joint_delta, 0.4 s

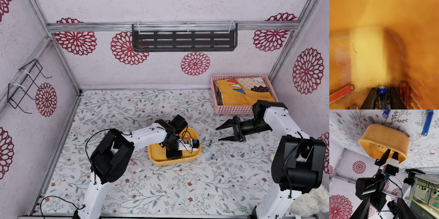R joints -8 106 82 -74 -59 57, 334 -207 175, 5 85 -52, -93 -16 -34, 39. L joints -42 128 93 -44 13 45, 318 -34 17, 1 -29 -96, -100 -1 0, 19. Camera -105 1 882, 63 3 -78, 2 -100 -3

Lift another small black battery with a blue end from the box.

R500500500500500500501 L509486482488486506499
